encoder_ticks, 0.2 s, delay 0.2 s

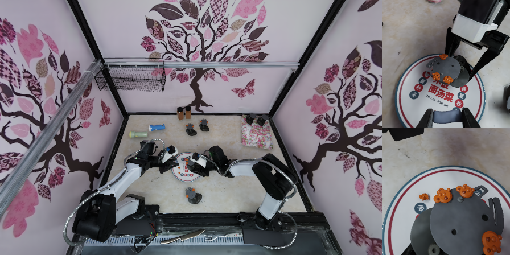R joints 42 103 42 19 -31 -23, 247 37 61, 13 81 -57, 99 -17 -1, 55. L joints -11 63 29 -17 48 38, 233 142 135, 31 -79 -53, -92 -39 6, 29. Camera -145 37 903, 63 4 -78, 7 -100 1
2528,3220,2526,2268,1699,1787,55,1922,2767,2381,1851,2589,2476,29

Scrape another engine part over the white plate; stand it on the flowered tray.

2528,3220,2525,2268,1699,1787,14,1848,2894,2405,2068,2612,2377,0
